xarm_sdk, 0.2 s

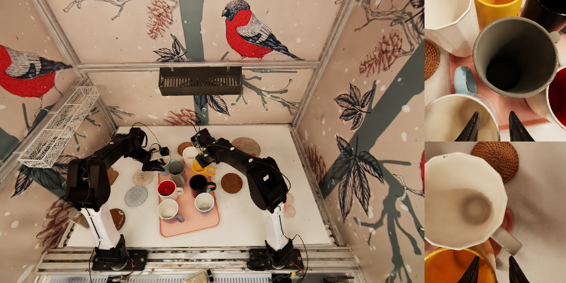R 413 -19 99, 40 24 -88, 63 -78 7, 32. L 372 181 99, 2 -58 -81, -100 -4 1, 32. Camera -127 -65 877, 65 1 -76, -1 -100 -1
right.set_servo_cartesian([412.9, -18.6, 99.3, 175.2, -27.5, 41.2])
right.set_gripper_position(294)
left.set_servo_cartesian([372.4, 181.4, 99.4, 179.3, -35.6, -87.1])
left.set_gripper_position(293)

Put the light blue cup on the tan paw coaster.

right.set_servo_cartesian([408.4, -22.5, 87.8, 175.1, -26.8, 41.2])
right.set_gripper_position(290)
left.set_servo_cartesian([368.2, 181.4, 92.2, 179.3, -35.6, -87.0])
left.set_gripper_position(294)
